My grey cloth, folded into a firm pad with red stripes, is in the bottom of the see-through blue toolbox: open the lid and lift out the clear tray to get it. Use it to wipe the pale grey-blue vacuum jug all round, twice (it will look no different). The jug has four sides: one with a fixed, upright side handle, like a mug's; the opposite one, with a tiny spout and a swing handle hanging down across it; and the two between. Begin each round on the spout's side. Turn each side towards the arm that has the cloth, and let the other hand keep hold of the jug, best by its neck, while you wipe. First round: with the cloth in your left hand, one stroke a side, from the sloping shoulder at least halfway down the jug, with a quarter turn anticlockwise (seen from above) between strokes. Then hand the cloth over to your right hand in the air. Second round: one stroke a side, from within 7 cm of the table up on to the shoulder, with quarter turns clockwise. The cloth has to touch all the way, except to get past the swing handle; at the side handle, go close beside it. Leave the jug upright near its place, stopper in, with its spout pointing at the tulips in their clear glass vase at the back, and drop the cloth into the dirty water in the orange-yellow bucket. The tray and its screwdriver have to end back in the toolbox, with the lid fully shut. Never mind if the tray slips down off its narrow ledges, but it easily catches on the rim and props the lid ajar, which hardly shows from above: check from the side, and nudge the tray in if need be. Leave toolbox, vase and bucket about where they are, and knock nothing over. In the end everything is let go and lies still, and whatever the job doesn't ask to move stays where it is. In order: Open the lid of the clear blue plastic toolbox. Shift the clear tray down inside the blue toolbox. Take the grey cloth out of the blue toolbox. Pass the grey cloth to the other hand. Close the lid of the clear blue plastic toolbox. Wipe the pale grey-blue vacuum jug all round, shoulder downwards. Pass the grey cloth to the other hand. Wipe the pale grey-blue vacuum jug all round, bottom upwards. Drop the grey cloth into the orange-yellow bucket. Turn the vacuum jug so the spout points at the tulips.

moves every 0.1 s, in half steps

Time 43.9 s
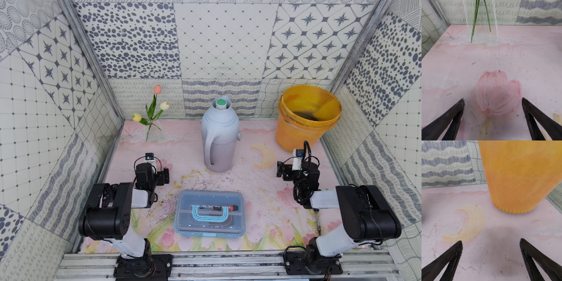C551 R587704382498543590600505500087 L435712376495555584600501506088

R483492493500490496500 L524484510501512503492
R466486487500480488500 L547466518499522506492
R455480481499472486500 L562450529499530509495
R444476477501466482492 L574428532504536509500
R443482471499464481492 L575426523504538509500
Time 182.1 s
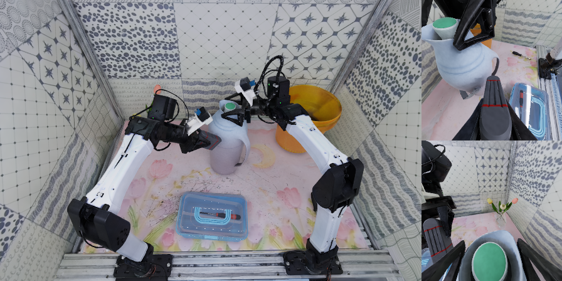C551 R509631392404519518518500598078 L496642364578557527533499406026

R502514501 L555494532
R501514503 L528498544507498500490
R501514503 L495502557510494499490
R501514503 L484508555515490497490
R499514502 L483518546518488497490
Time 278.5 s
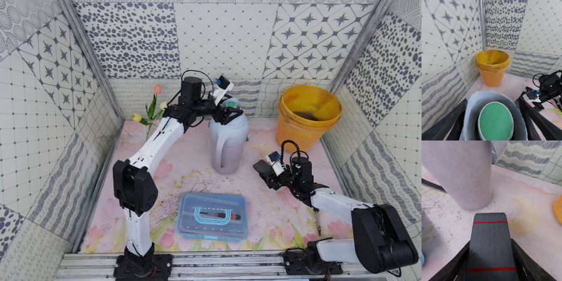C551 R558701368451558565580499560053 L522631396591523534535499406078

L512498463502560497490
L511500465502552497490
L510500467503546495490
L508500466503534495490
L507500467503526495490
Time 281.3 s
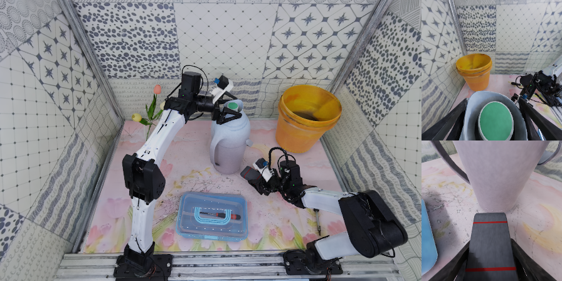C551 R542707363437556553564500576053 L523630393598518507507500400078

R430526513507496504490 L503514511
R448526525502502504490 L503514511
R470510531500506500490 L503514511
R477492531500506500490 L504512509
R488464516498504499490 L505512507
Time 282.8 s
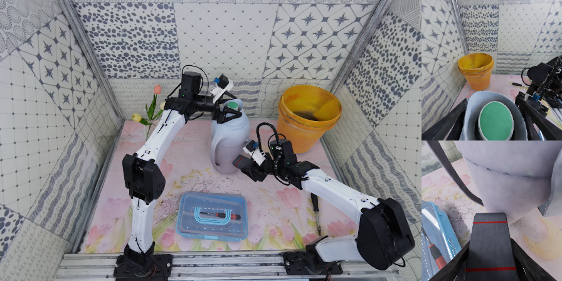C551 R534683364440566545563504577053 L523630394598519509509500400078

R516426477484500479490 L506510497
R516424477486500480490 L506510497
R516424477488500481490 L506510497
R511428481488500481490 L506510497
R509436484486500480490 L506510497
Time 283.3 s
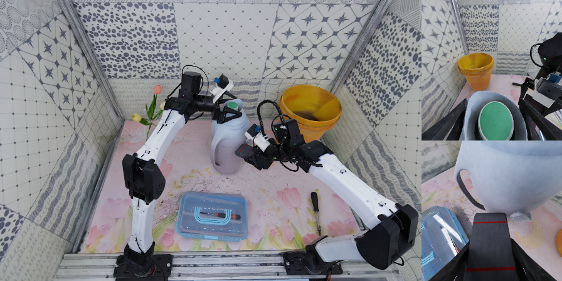C551 R535663364445571543564503577053 L523630394598519509509499400078

R505452487486500480490 L506510497
R500448493487500483490 L506510497
R496440500490500485490 L506510497
R496452500492500486490 L506512497
R486450508498498492490 L504512498
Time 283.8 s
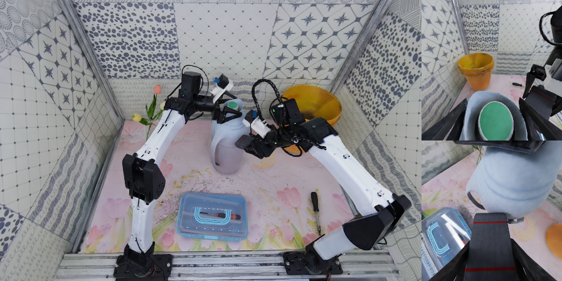C551 R533650365450577539563503577053 L523630394598519509510499400078

R476444518502498497490 L504510498
R478454517 L504512498
R490468506507496500490 L503512499
R500482496510494503490 L500510500
R527498477510494506490 L500510500
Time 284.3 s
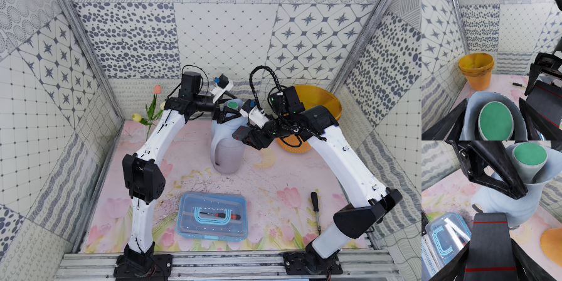C551 R530642367448576540562501579053 L523630394598519510510499401078

R549506459515492511490 L500510500
R559504454516494512490 L500510500
R566482483520504514490 L499502506502496501490
R564470514521512515490 L498492515502486501490
R569478536517520515490 L496482523504478500490
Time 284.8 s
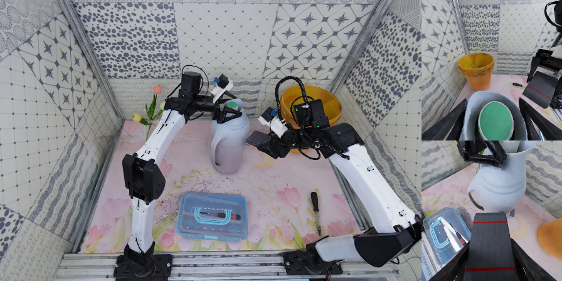C551 R543643361446570546564500577053 L523631394598519510510499401078

R551492527511514509490 L495480520504480500490
R548490528513516510490 L492478521505470499490
R552484535516520509490 L489476523505462499490
R559482539517524510490 L487474527506454497490
R566482550519530511490 L484476532506450497490
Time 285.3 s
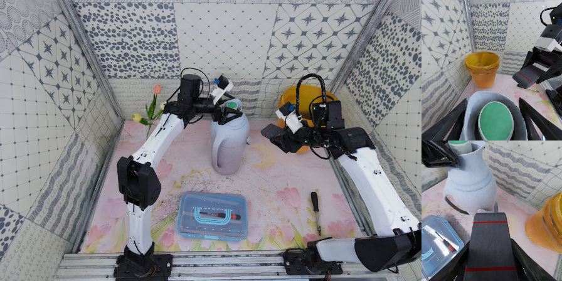C551 R557642370452565559577498564053 L523631394595520522523498403078

R565484556519532511490 L480476535506446497490
R554486550517530510490 L476476537506448497490
R556482555520532509490 L472478539505446496490
R563484559521536508490 L467480541504444498490
R564484558519536507490 L464480542504446498490
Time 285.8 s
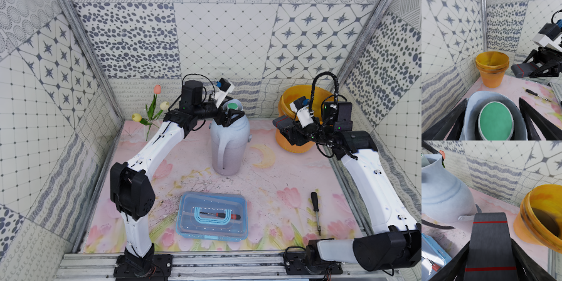C551 R567642379460558571586498550053 L522631394590520539540499409078

R569484561521540508490 L459480543504444498490
R571486565521540508490 L457482542504440498490
R565494559517538507490 L455482541504444498490
R570496564517538507490 L449482540504440498490
R572498567517540507490 L445482540504438498490
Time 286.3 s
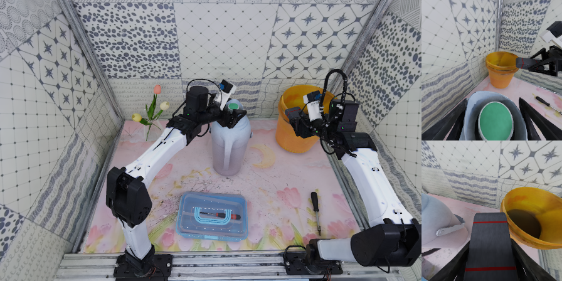C551 R580641390476549584596498529053 L522631395579521558560499420078

R564500560515536506490 L442484540504440498490
R567502564515534506490 L440484539504440498490
R567502567514534504490 L438484538503440499490
R564502565514530504490 L435484536503442499490
R564502569512530503490 L432486534503440499490
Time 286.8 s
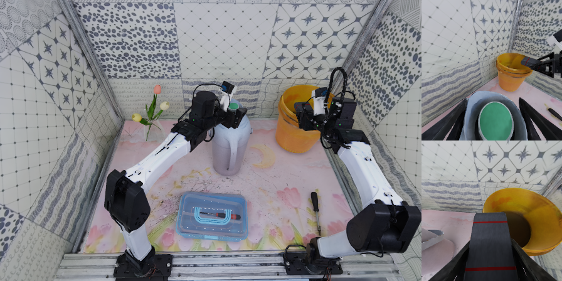C551 R591645401490545589599500512053 L521631396565520573575499434078

R562494573513528501490 L428486532503438499490
R562486576516526500490 L426486531501438498490
R563482578516526500490 L427488527500440500490
R565482579516526500490 L425488526500440500490
R565482579514526499490 L424488523500440500490
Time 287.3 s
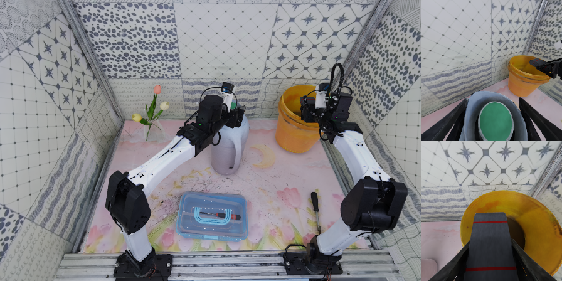C551 R600648414500544590600501500053 L519631397548520585587499451078

R561486575514524499490 L428490521500442500490
R552488565512520500490 L434490517500446500490
R545488554512518500490 L440490516500452500490
R538486545510516499490 L444490516500458500490
R533484538510514499490 L450490515499462502490
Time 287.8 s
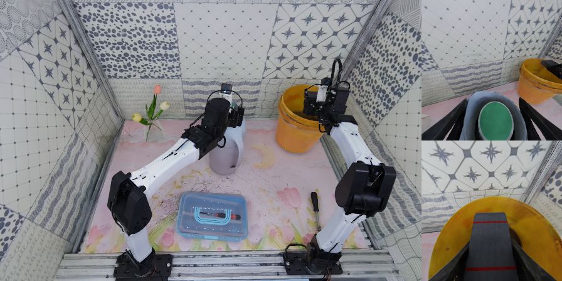C551 R608650427508542591600501491053 L515631398529520594596499471078

R530484531510512499490 L452490516499466502490
R525486521508510498490 L451492513499456502490
R520486514507510500490 L449492512499446502490
R516484509507508500490 L446494510499436502490
R514482508507508500490 L442496508499432502490
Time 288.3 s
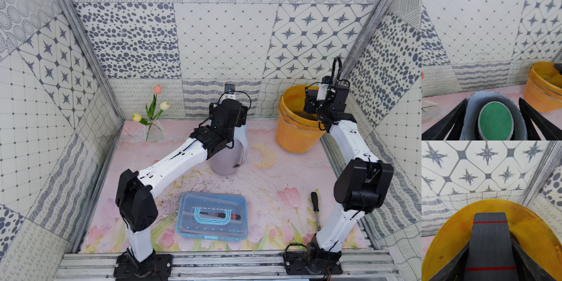C551 R609650429510541591599500489053 L516631397512521597599499488078

R514484508507508500490 L440498507499430502490
R514484508507508500490 L439498506498430503490
R512486507507506500490 L439498506499432502490
R509492505505504499490 L440498504501434503490
R505498503 L442500504502442501490
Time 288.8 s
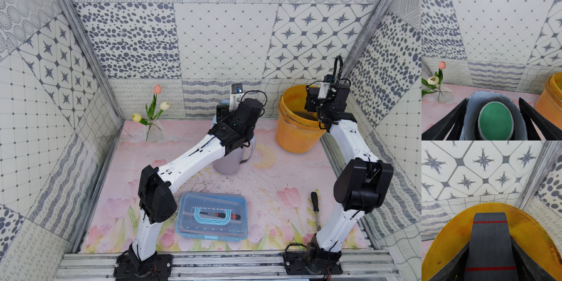C551 R611648430513538592599500486053 L517631398484520597599499516078

L443500502500450500490
R502504501 L443500499500462500490
R500506500 L446500497500470500490
R501506498 L451500497499476502490
R499506497 L457498498499480502490
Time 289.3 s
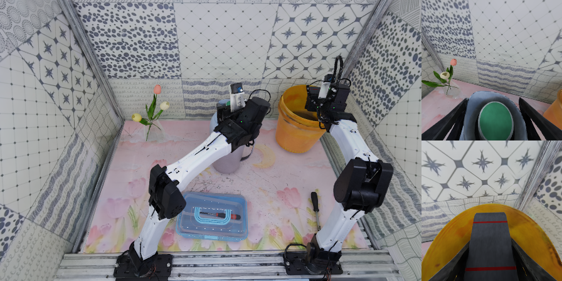C551 R611648430513537592599500486053 L514630399472520594596498529078

R498504499 L462500498499484502490
R498504499 L464500498499486502490
R498504499 L470500499498490503490
R498504499 L477500500498494503490
R498504499 L483502502497496505490
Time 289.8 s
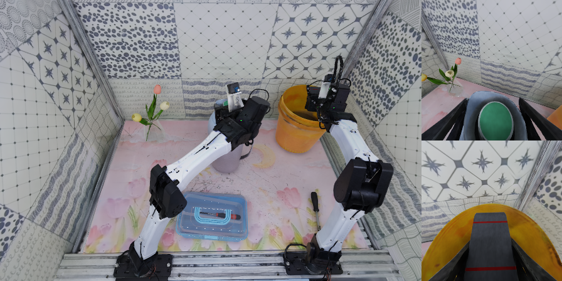C551 R611648430513537592599500485053 L512630398467519592594496534078

R498504499 L488502500497498505490
R498504499 L488502500497498505490
R498504499 L490502501496500507490
R498504499 L490502501496500507490
R498504499 L490502501496500507490
R498504499 L490502501496500507490
R498504499 L493502500496500507490
L493502500496500507490
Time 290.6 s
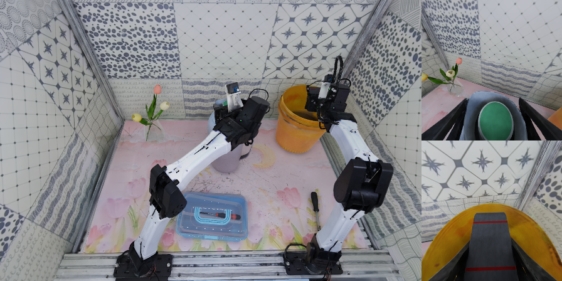C551 R611648430513537592599500485053 L511630398467519592594495535078

L493502500496500507490
L493502500496500507490
L493502500498500508490
L493502500498500508490
L493502500496500507490
L495502501496500507490
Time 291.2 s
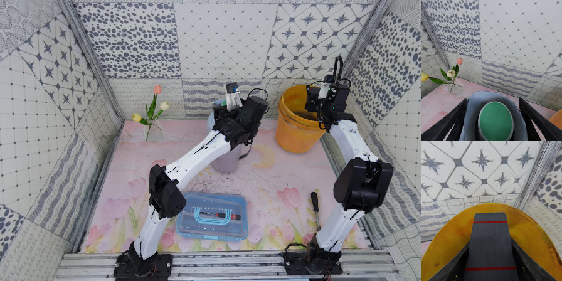C551 R611648430513537592599500485053 L510630399466520592593496536078

L498502499497502505490
hold
L508498498
L508498498
L508498498
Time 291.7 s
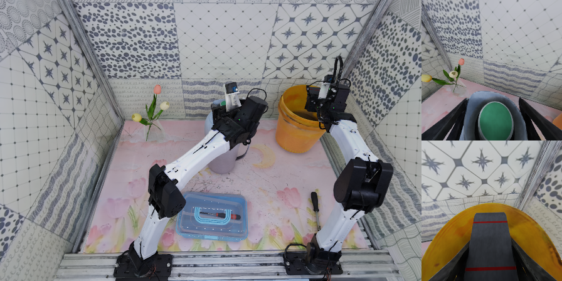C551 R611648430513537592599500485053 L509631399465520591593499536078

R501500498499500502534 L504494500
R501500498499500502534 L500490500
R498500499500500500523 L499488502500502500514
L499486502502502501510
R502496469 L499476502504502500508
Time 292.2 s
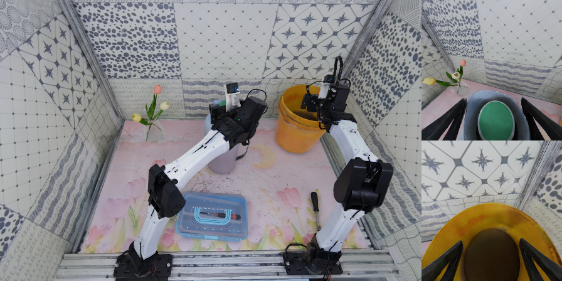C551 R611649430513538592599500485085 L508631399464521591593507535086

R506492439500498500500 L503462502513502489500
R506480413 L505452503516500484500
R507448432510496499500 L503454502518500481500
R504436433513496498500 L503438499524500479500
R502450429511494497500 L502424497529498478500
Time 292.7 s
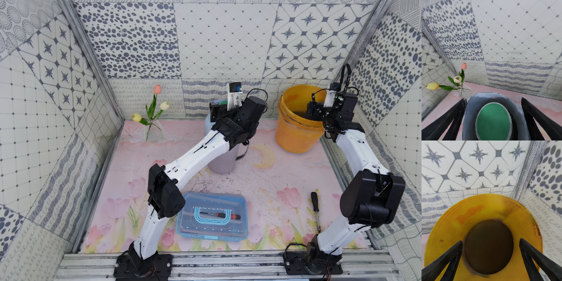C551 R613650417513540591599501485085 L509631399464519591593515533086

R502474413504496498500 L499408495533498475500
R503474435 L497408494533498471500
R501468434505496499500 L495398488538498467500
R501474427503494499500 L493388484540496463500
R504484410 L491376479543496462500
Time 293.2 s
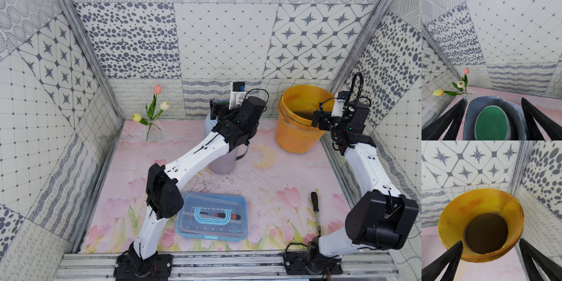C551 R615648402512540591599501486085 L509629400463514592591524533086

R502482429 L491378479543498458500
R502476429504496498500 L500384468541500454500
R504478429504498498500 L508390458541504450500
R511480414502502497500 L515392451539506449500
R507478432 L513396454539506449500
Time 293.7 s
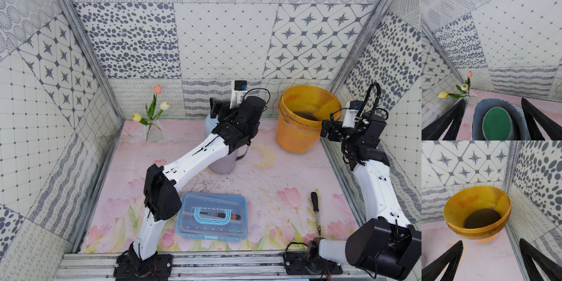C551 R618645387515538591599501484085 L509625397462510592591524535086

R500482461 L507402440535522448500
R494494487 L501412427530540448500
R494508494 L499416414527554449500
R496506495 L505416412525560450500
R498506496 L517424422522560450500
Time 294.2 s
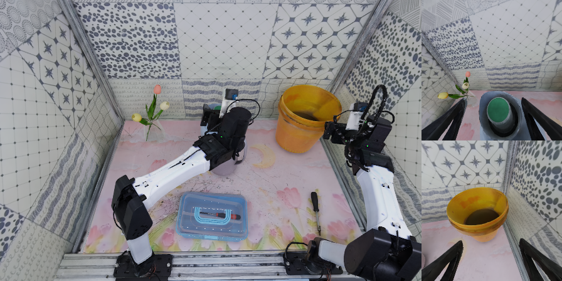C551 R617643384514537592599500484085 L503623384480511597596521517086

R498502496 L528432433519556451500
L532436445518550453500
L536438461517540454500
R501496498 L537436464518538453500
R500496500 L536432466518534453500
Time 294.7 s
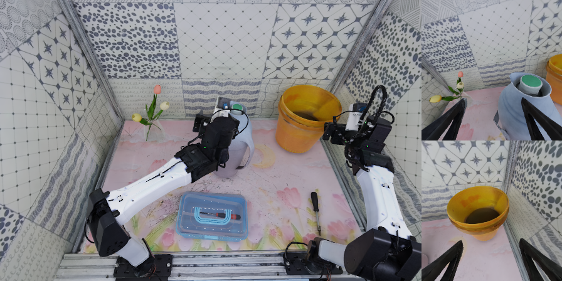C551 R617644384514538591599500485085 L502625377498515599598521499086

R500496500 L531430463516532452500
R498496499 L528418463519530451500
R498496499 L528420463517528450500
R500496500 L527424465516528452500
L529426466516528452500
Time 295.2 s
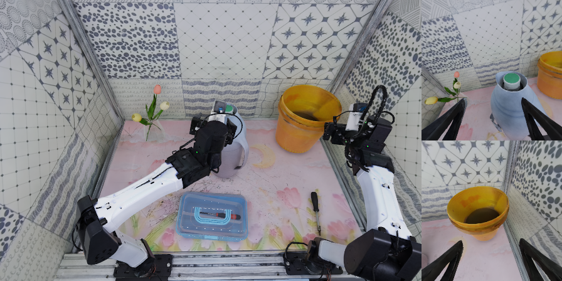C551 R617643384514538591599500485085 L501624373506515599598519491086

L530428469515526453500
L530426476515522453500
L533424480516520452500
L533426482518518453500
L531426483518516453500
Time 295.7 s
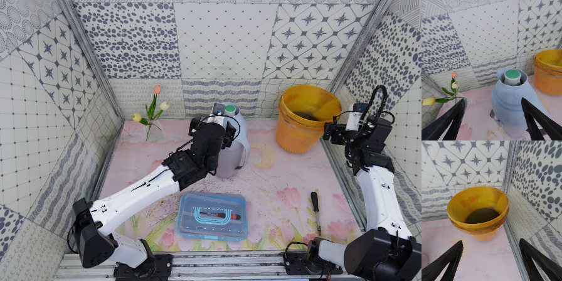C551 R617643384514538591599500485086 L501625371510516598597519487086

L531422483518516453500
L524420486518512453500
L516428493515508458500
L508440498513504466500
L506452501511502474500
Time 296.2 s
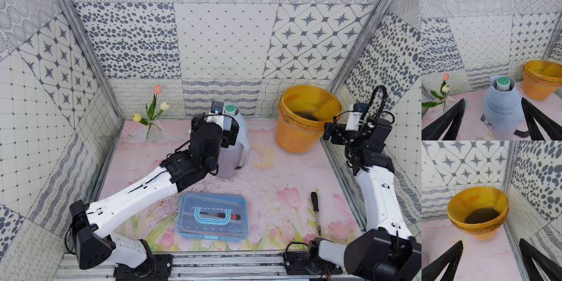C551 R617643384514538591599500485086 L504619369518510598598506481086

L502464501508500482500
L502476501507500488500
L500488500505498496500
L500496500
hold
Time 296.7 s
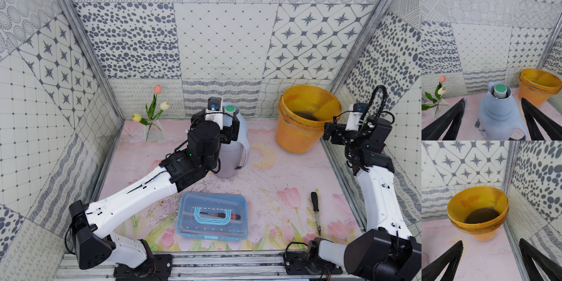C551 R617643384514538591599500485086 L505615369519505598598499481086

L496506502
L496506502
L499506502
L499506502
L499506502
L499506502
L499506502
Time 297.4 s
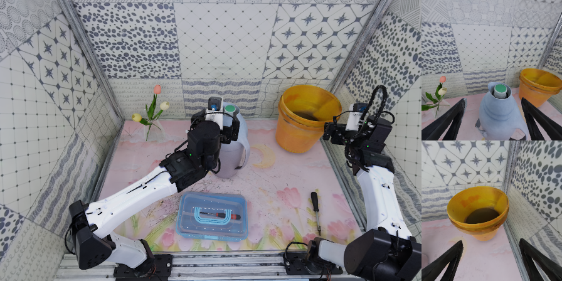C551 R617643384514538591599500485086 L505615369519505598598499481086

L499506502
R470490499503492502500 L490508485499512502500
R440482500507484504500 L480510470496522502500
R419474499510478503500 L475512455496532502500
R408474500509476505500 L472508449496538502500
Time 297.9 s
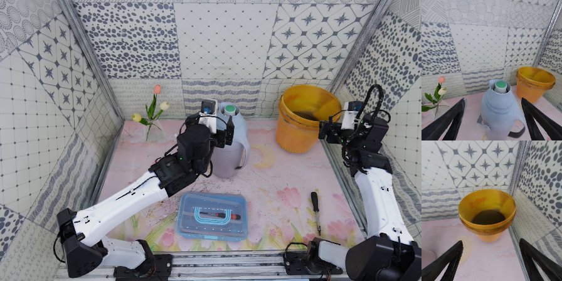C551 R609640384507535594600500492086 L501614364527504596596499473086

R408478500509476505500 L479516448497542505500
R412484500506476506500 L490530450495544509500
R414484501507478504500 L489534452495540509500
R414482501507478504500 L486534453493538508500
R414480501509478505500 L480530454494536506500
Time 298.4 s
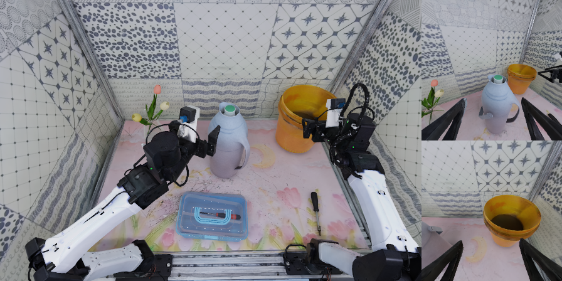C551 R590635384490530595599501510086 L492613356544503590590499456086

R415476499509478505500 L492526465494528506500
R417472500509478505500 L508526479494520506500
R417470500509480505500 L521530491493516508500
R417464500511480504500 L520534498492510507500
R417460503513480505500 L516532500493508505500
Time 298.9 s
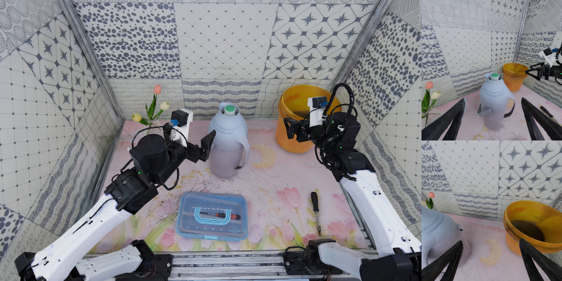C551 R572632383473525593596502527086 L491613352552503586586499448086

R418460506513480505500 L512530503494506506500
R416464509511480504500 L512526503494504506500
R413466510510478503500 L508516502
R416468509509478505500 L502506501
R415468506509478505500
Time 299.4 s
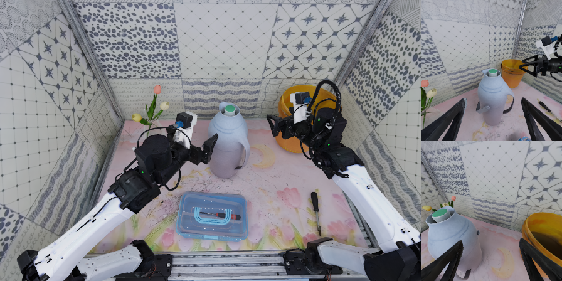C551 R555626383458519589590502543086 L492617353553507584584500447086

R414468505510478503500
R412468504510478503500
R409470505510478503500
R408474507510478503500
R417478507508480502500
